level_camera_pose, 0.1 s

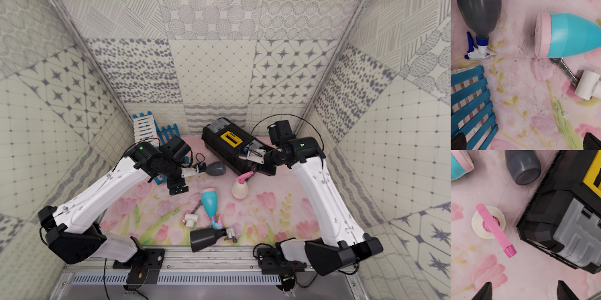R 136 509 345, -30 87 38, 26 -31 91, 52. L -172 560 301, 14 96 24, 22 21 -95, 94. Camera 802, 0 77 64, 100 0 0
R534627336470587538526469591052 L457640325514596524522521405094

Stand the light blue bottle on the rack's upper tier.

R532630338463588530482462591050 L463647322510598515479516404094
